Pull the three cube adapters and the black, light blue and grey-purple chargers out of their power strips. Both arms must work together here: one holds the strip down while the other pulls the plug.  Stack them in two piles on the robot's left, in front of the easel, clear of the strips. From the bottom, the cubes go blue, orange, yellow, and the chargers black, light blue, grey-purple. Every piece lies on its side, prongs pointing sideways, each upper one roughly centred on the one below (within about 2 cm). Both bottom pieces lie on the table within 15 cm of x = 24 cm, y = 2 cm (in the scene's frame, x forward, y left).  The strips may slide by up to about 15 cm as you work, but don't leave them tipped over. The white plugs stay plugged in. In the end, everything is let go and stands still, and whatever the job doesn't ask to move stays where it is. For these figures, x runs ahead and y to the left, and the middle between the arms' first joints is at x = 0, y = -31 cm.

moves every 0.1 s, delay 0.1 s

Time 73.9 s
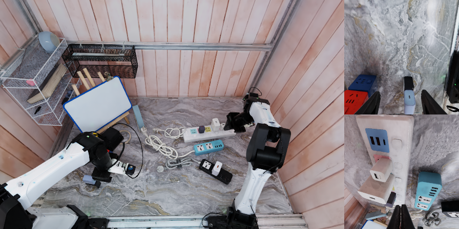C550 R572695384462591520516527405000 L445689324507600499486500401057

L593487561499492461500
L590485564501492462500
L588482566501491462500
L587480567502491462500
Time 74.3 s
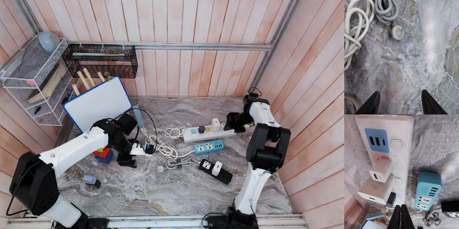C550 R572695384462591519516527405000 L466691339533594497493500400057

L587478569502491461500
L586476569503491461500
L586473569504492461500
L585471568505492462500
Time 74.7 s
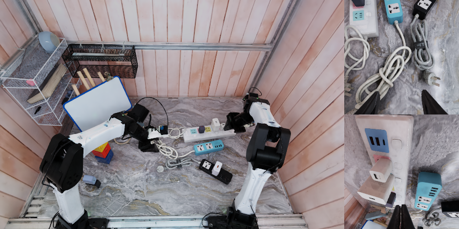C550 R572695384462591519516527405000 L491692362562578504506500400057

L585469567506493462500
L583475559506494466500
L582480551507496470500
L577492538505497477500
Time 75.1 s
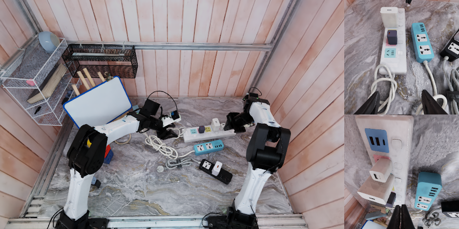C550 R572695384462591519516527405000 L513694382580559514517500401057

L572500529505499483500
L560503517504501488500
L548503511504502492500
L530495507504502494500
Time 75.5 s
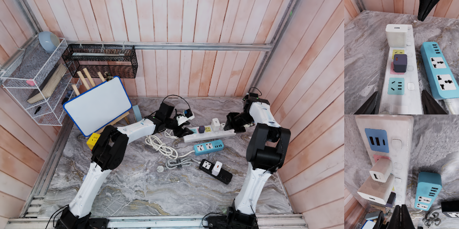C550 R572695384462591519516527405000 L531702388585551514517498401057

L518487506504501495500
L511483504504501495500
L509483504504500496500
L508484504504500496500
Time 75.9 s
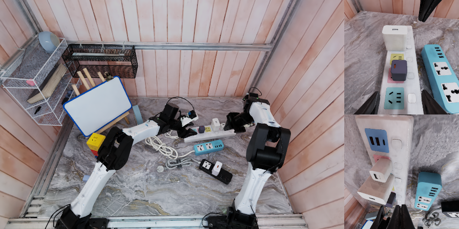C550 R572695384462591519516527405000 L534703388585550514517499401057

L508484504504501496500
L508485503504501496500
L507489501503501497500
L505496498
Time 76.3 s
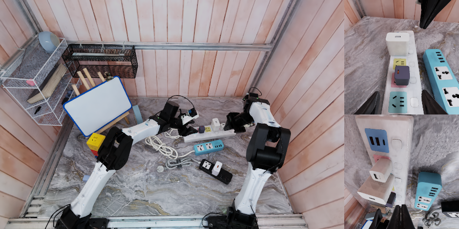C550 R572695384462591519516527405000 L535699390587547516517502402057

L503500497
L501501498
hold
hold
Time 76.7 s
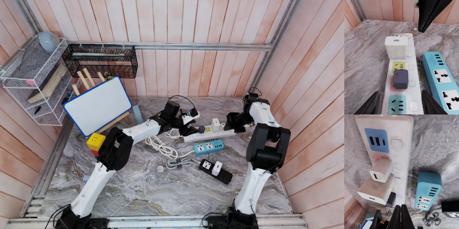C550 R572695384462591519516527405000 L536698389587547516517502401057

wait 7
R500504502501500500500 L506507502500500498500
R500508504 L513512504500499497500
R497516509502501499500 L519519507500499497500
R495523512502502499500 L524520506500499497500
R491528515502502500500 L523514503
